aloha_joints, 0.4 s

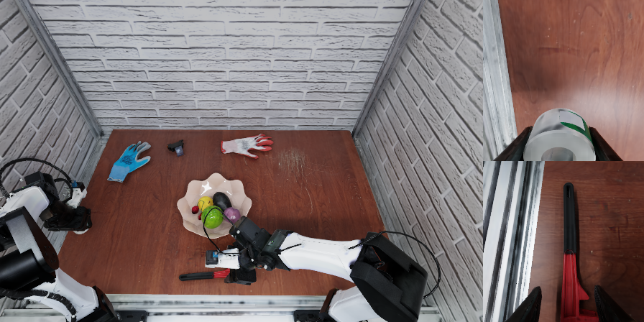R joints 55 82 38 -17 -21 -34, 131 -19 55, -5 57 -82, 100 7 -1, 48. L joints 34 94 61 -48 5 33, 271 464 65, 16 1 -99, 0 -100 -1, 53. Camera -118 -48 870, 63 -1 -77, -1 -100 1
[0.588, 1.643, 1.060, -0.841, 0.084, 0.572, 0.59, 0.957, 1.425, 0.655, -0.305, -0.374, -0.601, 0.54]

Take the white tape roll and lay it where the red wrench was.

[0.587, 1.680, 1.012, -0.764, 0.085, 0.574, 0.35, 0.971, 1.502, 0.643, -0.197, -0.371, -0.566, 0.53]
